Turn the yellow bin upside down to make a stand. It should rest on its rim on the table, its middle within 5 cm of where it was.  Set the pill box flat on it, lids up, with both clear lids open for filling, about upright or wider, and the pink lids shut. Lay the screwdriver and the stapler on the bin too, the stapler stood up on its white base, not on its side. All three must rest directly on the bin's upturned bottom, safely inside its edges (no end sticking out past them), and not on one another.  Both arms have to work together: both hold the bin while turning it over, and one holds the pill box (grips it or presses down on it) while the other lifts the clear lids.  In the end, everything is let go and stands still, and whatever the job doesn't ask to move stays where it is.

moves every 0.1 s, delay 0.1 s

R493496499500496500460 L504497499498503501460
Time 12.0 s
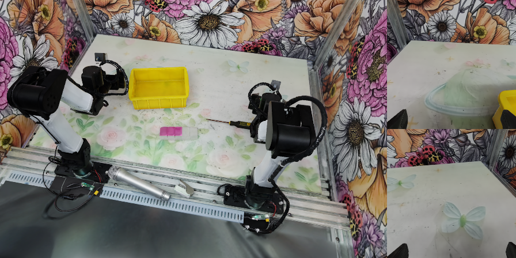C556 R577689417535532588593496464095 L416683448507525597600500493095

R486492497500492500460 L508495497496507503460
R474484495499485500474 L514489495493512505474
R465478492499479500494 L521482494491517507495
R457478491498475500500 L525480494489521508500
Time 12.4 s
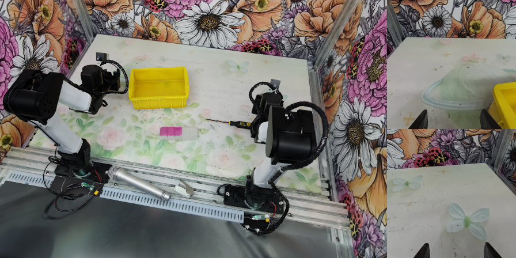C556 R574685416529531591595497470052 L418682447511530595599502487052

R452483490496473500500 L526485491487522509500
R460496492494478500500 L520497490487518508500
R460496492494478500500 L520501488485519509500
R459491492494476500500 L521499487485520509500
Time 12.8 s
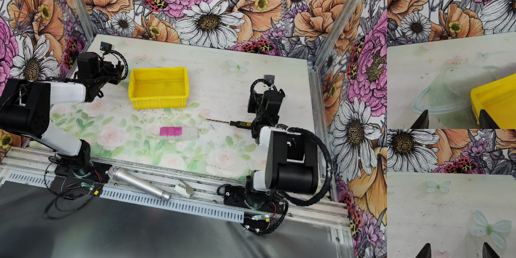C556 R564677414511529595599497490051 L424675446524537590596506472051

R465486494497480500500 L518493489489517507500
R463477495499478500500 L519487488490518507500
R460478494499476500500 L520488486488519508500
R465482495498479500500 L518489488490517506500
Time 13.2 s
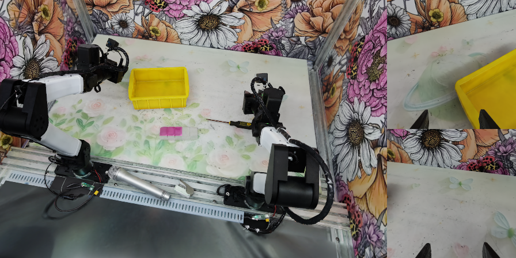C556 R555675412493533594600498508051 L429675444534550580590509457051

R462479493499478500500 L519488487490518506500
R459478492499476499500 L521494484487520507500
R465480492499480499500 L520496486488518507500
R463477491500478500500 L522493486488519507500
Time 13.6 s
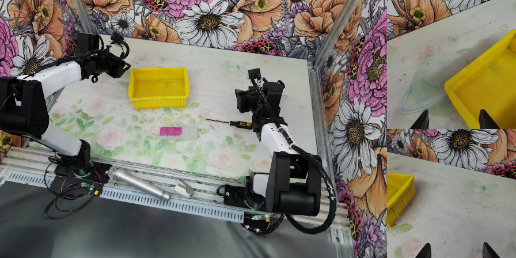C556 R544669410472535589595499530051 L434669443542559569581511442051

R461477489499477500500 L522494482486520508500
R466480490500480500500 L519495484488517506500
R463476490500478500500 L519493483487519506500
R463478489500478500500 L519495481486519506500
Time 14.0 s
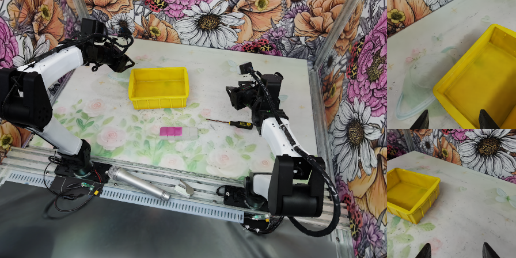C556 R534663408455536582588500548051 L439665441547568556570510429051

R466479490500480500500 L518495483487518505500
R468482490499481500500 L517495482488517505500
R473487490498483500500 L514496481489515504500
R475488491498484500500 L514496483490514504500
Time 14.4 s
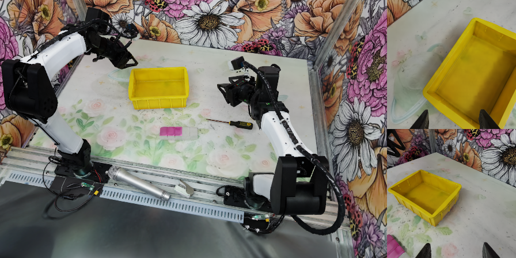C556 R525657406442535573578500562051 L444663440549576542559507419051

R478488492499486500500 L512496484491512503500
R482490493500488500500 L510497486492510502500
R484491494500490501500 L508497487493508501500
R486492494500491501500 L508497489493508500500
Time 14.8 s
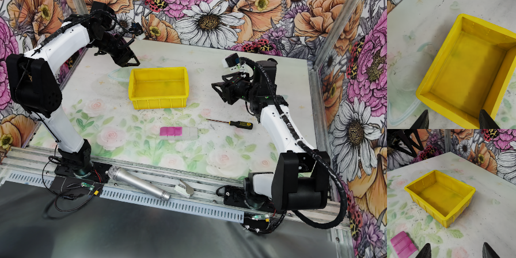C556 R520655404434536566571501570051 L446661438549581533551505414051

R486491495500491500500 L509496490494508500500
R486489495501491500500 L509496491494507500500
R486489496501492500500 L509496490494507500500
R488491496501493501500 L508496490495506500500
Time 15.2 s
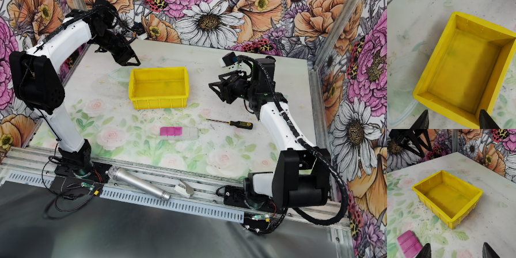C556 R517654404430536562567501574051 L447661437549583528547503412051

R492493496500494501500 L507497491496505499500
R494494497500496500500 L506498492496504498500
R495493498501496500500 L505499493497504498500
R496493498501497500500 L505498494497503498500
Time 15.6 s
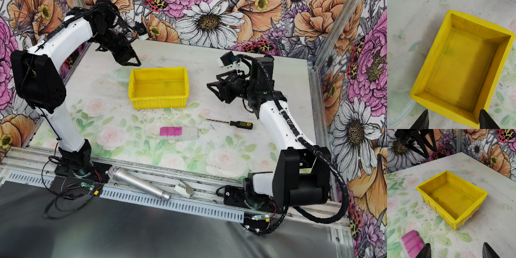C556 R516653403428536560565502576051 L448660436548584526545502411051

R496494498501497500500 L505498495497503498500
R496495498 L504498496498502498500
R497497499 L504499497
R498499499 L502499497
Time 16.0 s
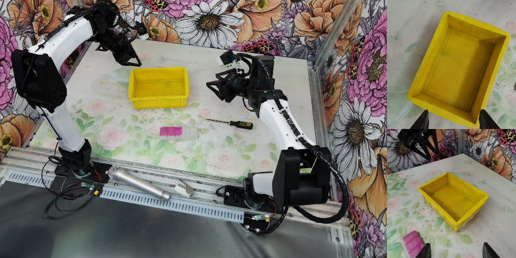C556 R515652403427536558563501578051 L449660435550583523543500410051

hold
hold
hold
hold
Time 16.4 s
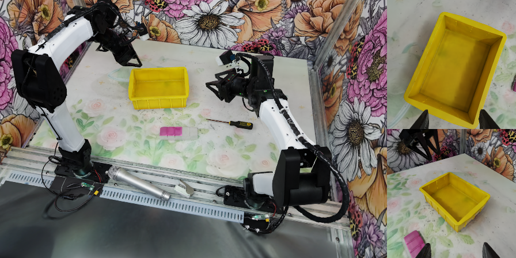C556 R515652402427536558562502578051 L449660434551583522543498410051

L506506507500503500500
L512512513500505501500
L521520520500508501500
L526525524500510501500
L525522524502510500500
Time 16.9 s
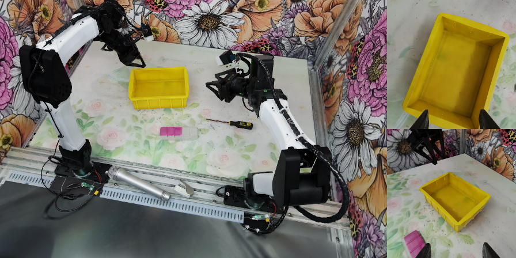C556 R515652402427536558562502578051 L453664438551584518538497407051

L525520526503510500500
L525520526503510500500
L528521528503511499500
L529525528502512500500
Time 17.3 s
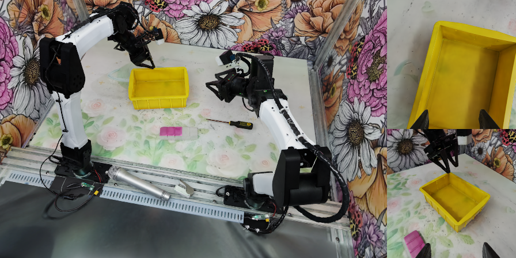C556 R515652402427536558562502578051 L461672445551585512528497404051

L528527526501512500500
L527527525501512500500
L525529520500511502500
L523530516499511503500
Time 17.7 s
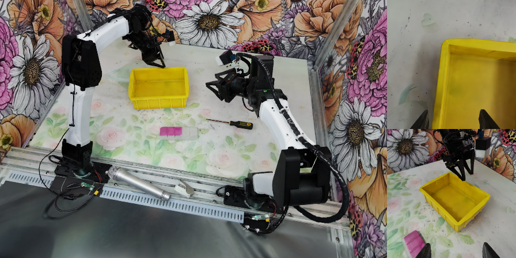C556 R515652402427536558562502578051 L471680456553585508516500401051

L520530512498509504500
L511523505497506504500
L505523499497503506500
L501521497497502507500
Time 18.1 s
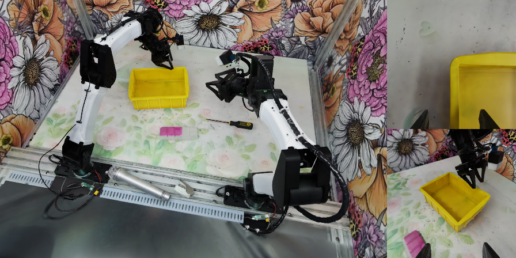C556 R515652402427536558562502578051 L478687461552585504507500400051

L501522498498501508500
L501524500498500508500
L498523499498499508500
L496520500499499507500
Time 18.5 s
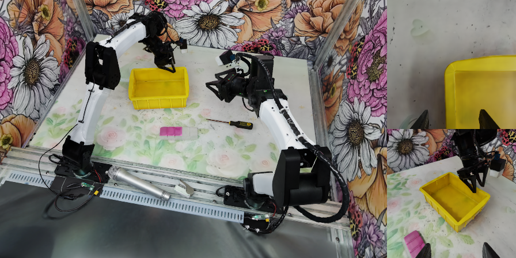C556 R515652402427536558562502578051 L480691460549587501505499400051

L495517501499498506500
L495518502499498505500
L496520502499498505500
L497522501499498505500
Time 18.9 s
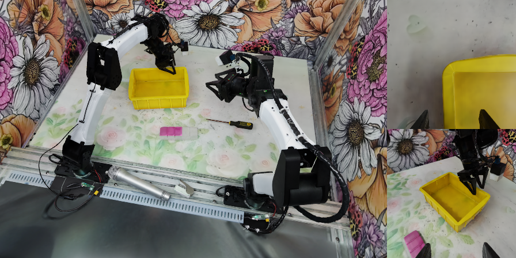C556 R515652402427536558562502578051 L480693460547588501505499400051

L497521501499499505500
L496519500498498504500
L496516501499498504500
L495514501499498504500
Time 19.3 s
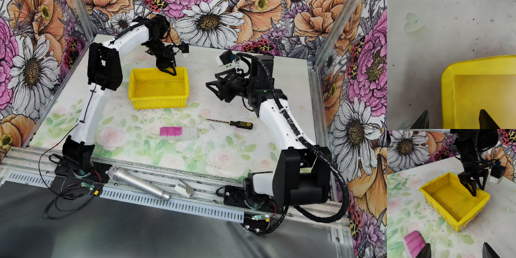C556 R515652402427536558562502578051 L481695460546589501504499400051

L495514501499498504500
L495514500498498504500
L496513500498498503500
L497510500499499502500
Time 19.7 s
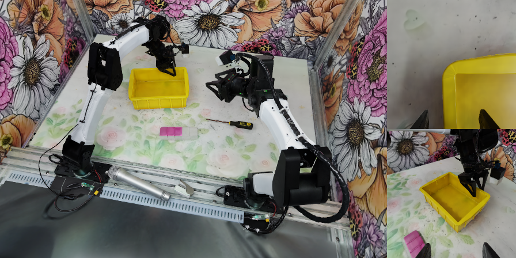C556 R515652402427536558562502578051 L480697460545589502505499400051

L498506500
hold
L500498501
L500497501
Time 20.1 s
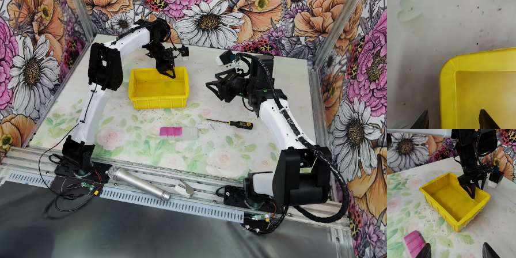C556 R515652402427536558562502578051 L480699460543590501506498400051

L500497500
L500497500
L500497500
L500497500
L500497500
L500497500
L500497500
L500497500500500500460
L500497500500500500460
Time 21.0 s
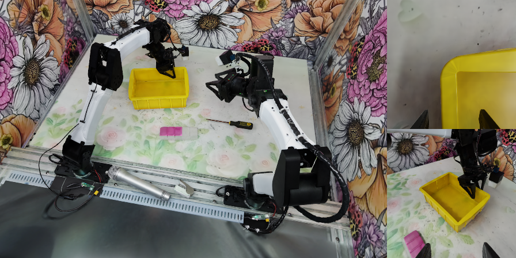C556 R515652402427536558562501578051 L480699460543590501506498400042

L500497500500500500477
L500497500
L501497500
L501498501
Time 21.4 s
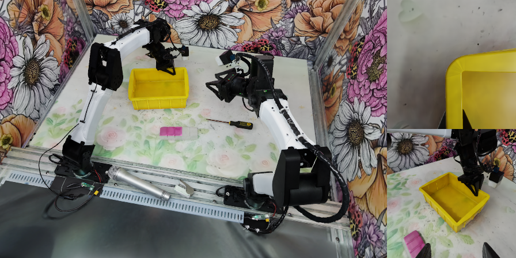C556 R515652402427536558562501578051 L480699460543590501506498400011

hold
L498499503500496501500
L495500505500492501500
L489500508500485503500
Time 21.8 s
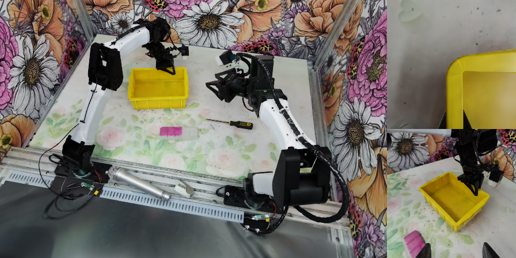C556 R515652402427536558562501578051 L479699460543590501507498400011

L485500510500480504500
L481497512501475505500
L476496514501472507500
L471497514501470508500
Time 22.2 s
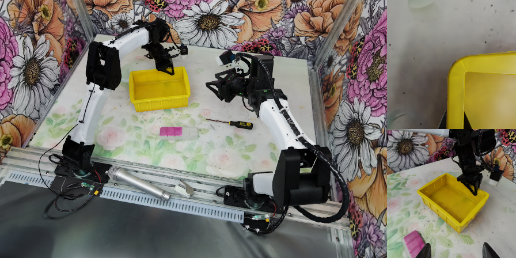C556 R515652403427536558562501578051 L477699460540592505522495403011

L468497515501468508500
L466497512500468508500
L465497510499467508500
R497504506498503499505 L464497507499467508500
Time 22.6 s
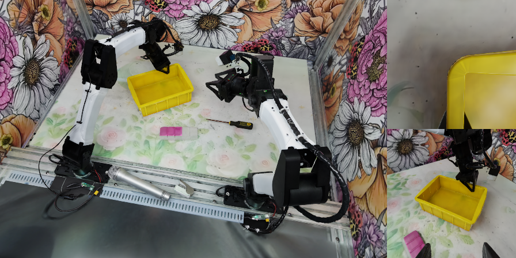C556 R515652403427536558562501578051 L471699462532594512547495412011

R494508512496506498505 L464497504498468508500
R489515523493512497500 L464498501498468508500
R488522533489517496500 L464498499497468508500
R488526539487521495500 L464498495496468508500
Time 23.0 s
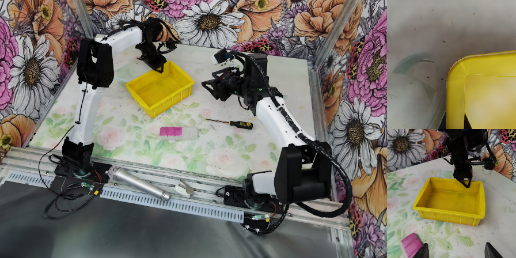C556 R511653405430539559565501576055 L464699463523596516570495428011

R491526543486524495500 L464498494496468507500
R497519534490521496500 L470498494497475507500
R498520533490522496500 L470498491497476506500
R497523534489522496500 L470497489496475506500
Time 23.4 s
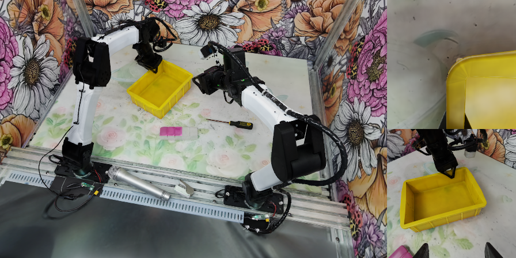C556 R505660415443550565577505564055 L458699462516597517585495448011

R496520529490518497500 L473497490497479506500
R496526529488519496500 L472498489496477506500
R496529529486521494500 L471498486495475506500
R496526524488518495500 L474498487496479506500
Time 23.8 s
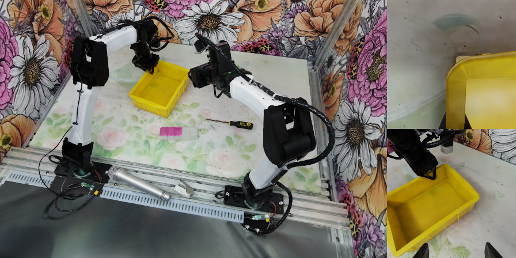C556 R501663425455557569586506551055 L453699460511598516593495465011

R496530524487519494500 L474498485495478506500
R498534524485521494500 L473498483495477506500
R499529521487518495500 L475498484495480505500
R497533522486519494500 L476498484496482505500
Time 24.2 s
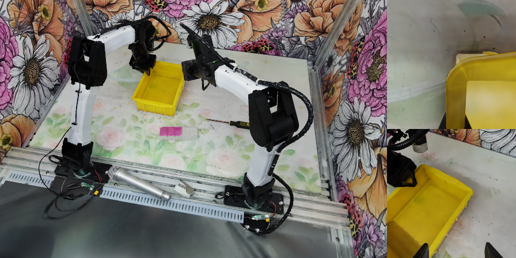C556 R496667435468564570593507536055 L450699458507599513598495483011

R499536521484521493500 L478498486496484505500
R499531519486518493500 L481498487497487505500
R498536518485518493500 L483498490497491505500
R499541516483520492500 L484498491498493505500
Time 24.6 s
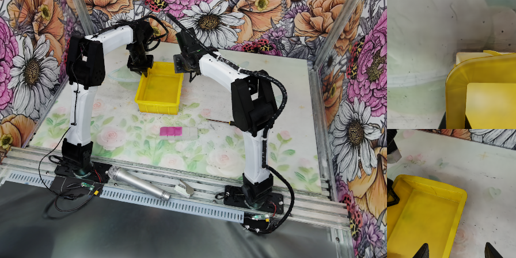C556 R491672444481571568597506521055 L448699455506599511600495494011

R500537515486518492500 L485498492498495505500
R497545509486515492500 L485498493499496505500
R497551502485512492500 L485498493499496505500
R494549504487511493500 L486498494499497505500
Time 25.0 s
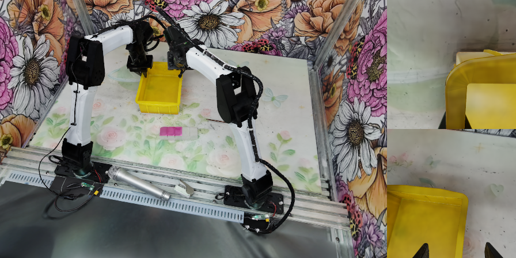C556 R486678451492577564600504508055 L447699455505599510600495498011

R499542500489508494500 L490498496499498504500
R506541496488506494500 L495499498
R510537497488505495500 L498500499
R509535501489504496500
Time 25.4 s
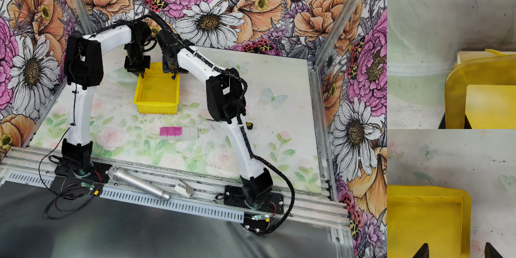C556 R482686453496581559600503503055 L444699453502600509600498501011

R509537499488503496500
R510537495488502496500
R511535495489502496500
R512532495491503496500
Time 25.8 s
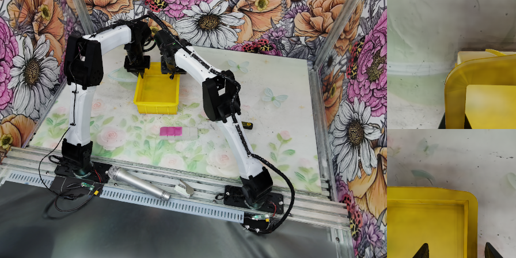C556 R481690455497583555600502502055 L444699453501600509600499501011

R512531497492503497500
R511531497492502497500
R511532498492502497500
R511530498493502497500
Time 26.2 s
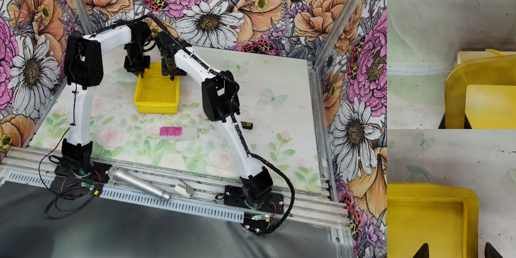C556 R481692455498585553600501502055 L444699453501600509600499501011

R511526497493502497500
R510523497494502497500
R510522497494502497500
R510522497494502497500
R510522496494502497500
